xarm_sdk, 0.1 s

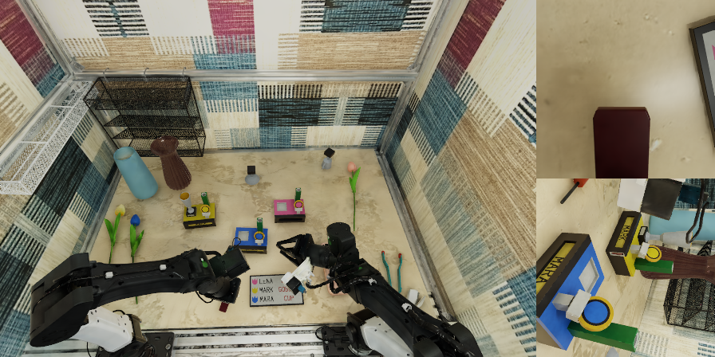R 218 -104 146, 38 86 -34, 20 29 94, 32. L 130 60 47, 10 -14 -99, -30 -95 10, 21. Camera -116 -60 887, 62 -1 -78, -3 -100 -1
right.set_servo_cartesian([218.2, -103.7, 146.1, 110.1, -3.4, 155.1])
right.set_gripper_position(290)
left.set_servo_cartesian([129.7, 59.7, 47.3, 174.2, -7.8, -16.9])
left.set_gripper_position(190)

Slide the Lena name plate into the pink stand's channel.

right.set_servo_cartesian([227.7, -87.8, 154.6, 102.7, -4.4, 165.9])
right.set_gripper_position(294)
left.set_servo_cartesian([149.4, 49.0, 76.6, 166.7, -6.6, -23.1])
left.set_gripper_position(0)
